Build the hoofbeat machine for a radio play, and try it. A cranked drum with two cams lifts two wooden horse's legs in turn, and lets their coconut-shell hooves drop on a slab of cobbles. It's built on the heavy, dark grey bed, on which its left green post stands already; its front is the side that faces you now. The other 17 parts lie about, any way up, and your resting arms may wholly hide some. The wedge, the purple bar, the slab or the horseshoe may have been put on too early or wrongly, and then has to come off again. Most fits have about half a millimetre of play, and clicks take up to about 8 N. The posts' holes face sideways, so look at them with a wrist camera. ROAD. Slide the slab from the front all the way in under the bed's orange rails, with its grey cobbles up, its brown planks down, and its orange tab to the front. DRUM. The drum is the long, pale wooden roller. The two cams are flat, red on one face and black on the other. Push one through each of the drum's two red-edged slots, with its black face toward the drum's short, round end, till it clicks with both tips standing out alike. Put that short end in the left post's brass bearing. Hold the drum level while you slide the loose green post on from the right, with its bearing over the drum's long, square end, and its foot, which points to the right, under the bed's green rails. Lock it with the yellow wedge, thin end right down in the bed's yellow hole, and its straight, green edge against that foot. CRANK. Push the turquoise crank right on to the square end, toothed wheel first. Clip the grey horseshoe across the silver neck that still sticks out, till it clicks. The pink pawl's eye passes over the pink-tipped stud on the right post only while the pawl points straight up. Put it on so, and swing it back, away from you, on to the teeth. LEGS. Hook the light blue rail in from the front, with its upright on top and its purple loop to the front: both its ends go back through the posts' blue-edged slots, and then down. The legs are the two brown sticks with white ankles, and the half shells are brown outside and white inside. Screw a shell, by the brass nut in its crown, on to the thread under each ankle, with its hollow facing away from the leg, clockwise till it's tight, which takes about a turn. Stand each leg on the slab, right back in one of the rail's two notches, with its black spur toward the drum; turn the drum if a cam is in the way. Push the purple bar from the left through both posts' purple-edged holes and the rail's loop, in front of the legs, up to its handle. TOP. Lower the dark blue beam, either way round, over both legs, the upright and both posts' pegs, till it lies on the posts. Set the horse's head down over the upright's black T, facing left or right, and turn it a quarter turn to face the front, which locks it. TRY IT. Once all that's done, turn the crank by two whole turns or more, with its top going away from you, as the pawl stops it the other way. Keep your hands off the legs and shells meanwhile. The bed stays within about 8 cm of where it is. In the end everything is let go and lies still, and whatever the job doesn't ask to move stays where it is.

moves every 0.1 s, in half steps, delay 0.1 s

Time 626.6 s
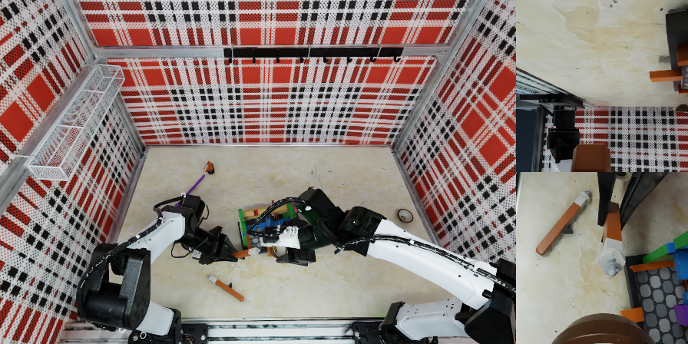C550 R508674328438578507496488599055 L480697332578561484518502598014

R477462516511498516490 L517472507501500487490
R480464514510500515490 L516472505501500487490
R481466512508500514490 L513476505500500488490
R481466512508500514490 L510482503500500493490
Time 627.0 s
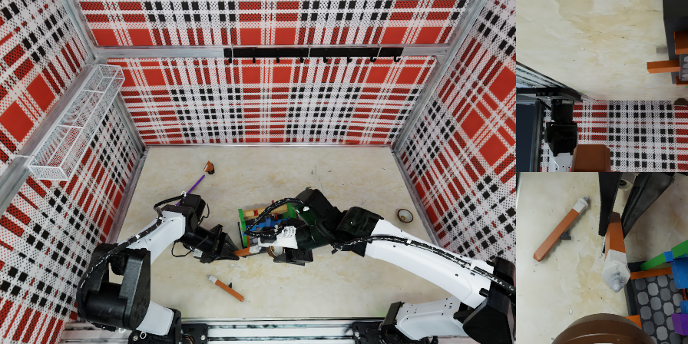C550 R506673329436577508496487599055 L481695332580558485517502598014

R484468511509500512490 L504488500
R488472509506500510490 L501496498
R491476507505500507490
R495480504503500506490
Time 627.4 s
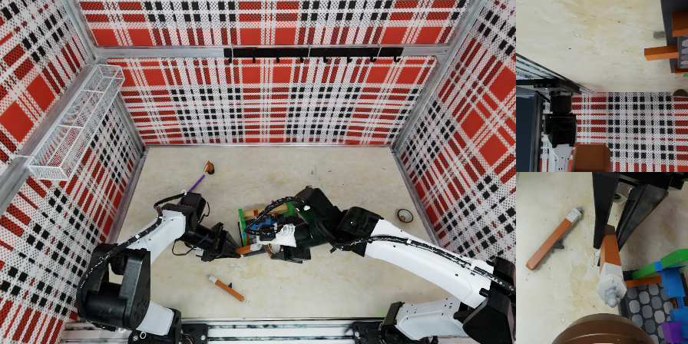C550 R504671330433574510496484599055 L482693333582556485518501598014

R499486502
R501494498
R503496499
R503496499
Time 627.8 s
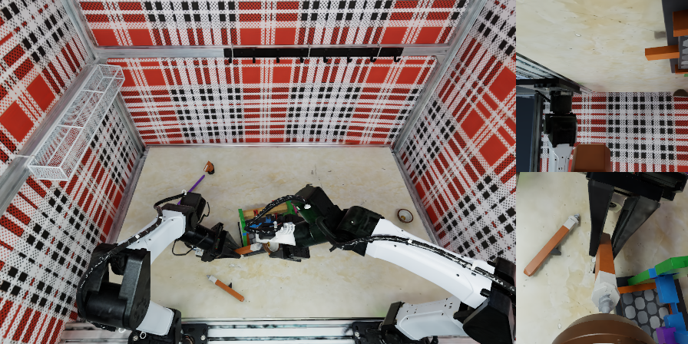C550 R504670330432573510497483598055 L482693333582556484518502598014

R503496499
hold
hold
hold
